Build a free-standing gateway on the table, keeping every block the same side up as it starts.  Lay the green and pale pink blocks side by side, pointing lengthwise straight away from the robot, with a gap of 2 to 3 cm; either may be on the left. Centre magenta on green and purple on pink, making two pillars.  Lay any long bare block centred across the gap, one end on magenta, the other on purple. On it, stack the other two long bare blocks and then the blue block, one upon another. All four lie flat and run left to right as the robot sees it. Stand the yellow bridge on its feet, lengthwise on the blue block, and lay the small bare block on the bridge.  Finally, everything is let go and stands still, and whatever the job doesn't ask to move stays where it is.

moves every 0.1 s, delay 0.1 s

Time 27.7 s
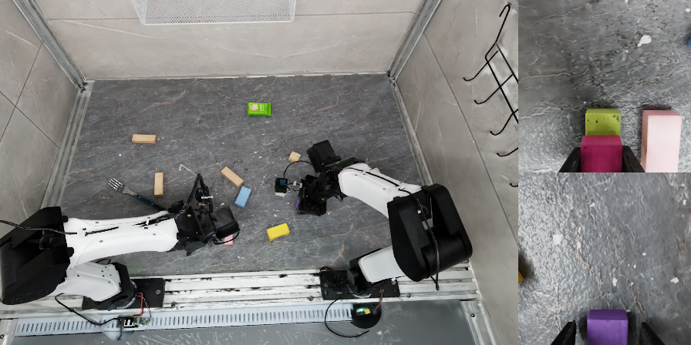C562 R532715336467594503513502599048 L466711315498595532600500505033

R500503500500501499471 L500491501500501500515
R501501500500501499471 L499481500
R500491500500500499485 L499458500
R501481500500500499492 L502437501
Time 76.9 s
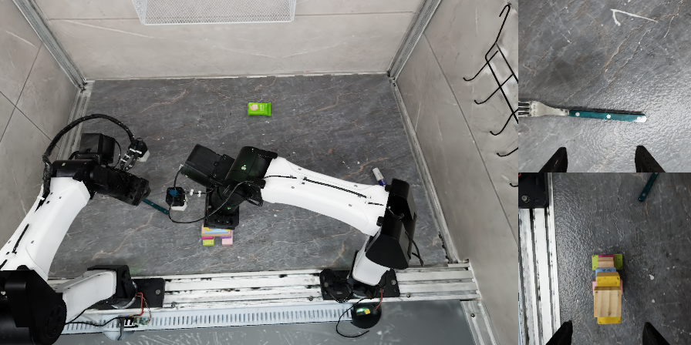C562 R481672311464593500497499600052 L421692338514595529592498461051

R580506471498500495500
R560508479498499496500
R546509485498499496500
R525507492498499496500
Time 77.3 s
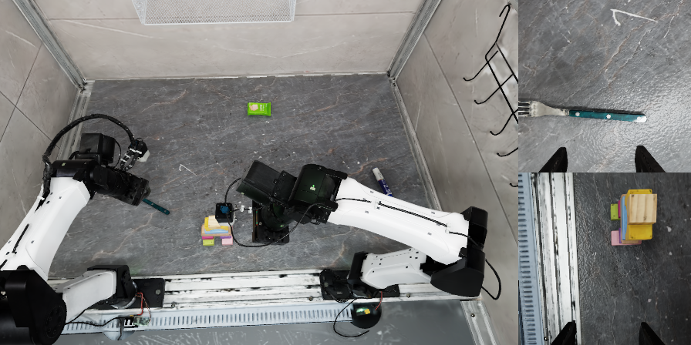C562 R504671303465594500498499600048 L421692338514595529592498461051

R512508495498498496500
R505507498498499496500
R504507499498499496500
R503506499498499496500
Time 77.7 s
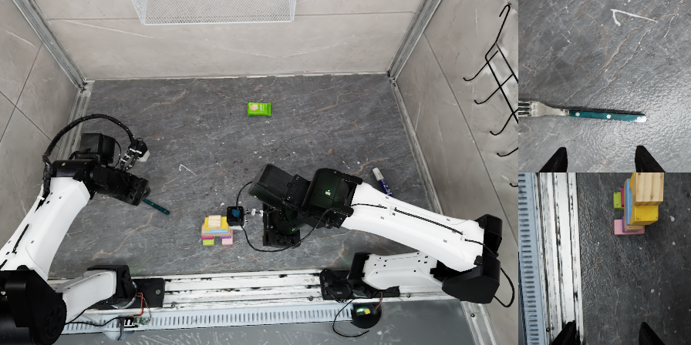C562 R506672302465594500498499600048 L421692338514595529592498461051

R503506499498499496500
R503506499498499497500
R502505500498499497500
R501504500
R500502499
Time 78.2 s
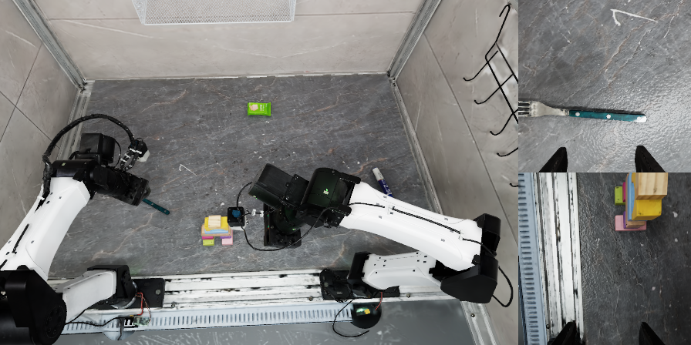C562 R507673302469595499497500600048 L421692338514595529592498461051

hold
R499499499
R499498500
R499498500
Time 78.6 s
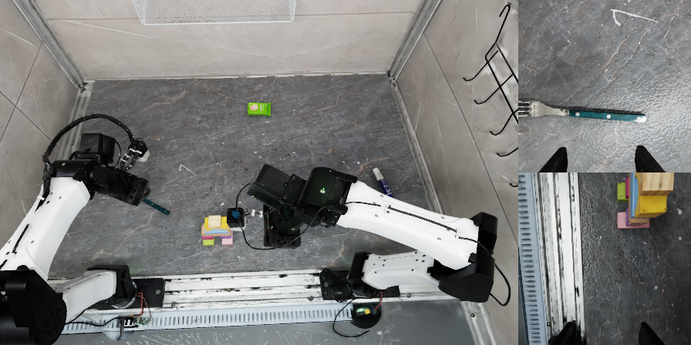C562 R507673302469595498497501600048 L421692338514595529592498461051

hold
hold
hold
hold
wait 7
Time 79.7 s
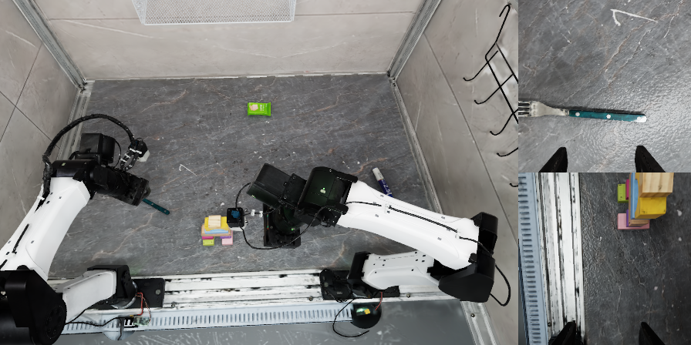C562 R507673302469595498497501600048 L421692338514595529592498461051

hold
hold
hold
hold
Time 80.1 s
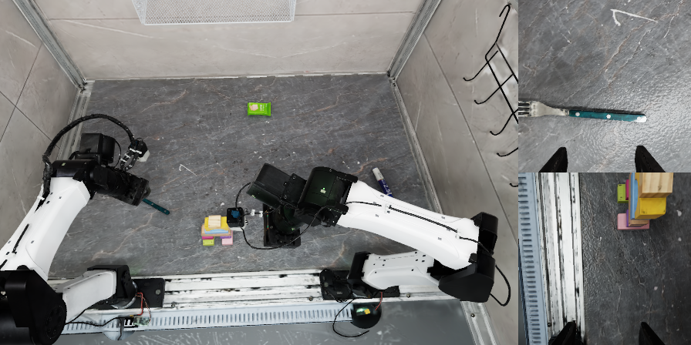C562 R507673302469595498497501600048 L421692338514595529592498461051

done
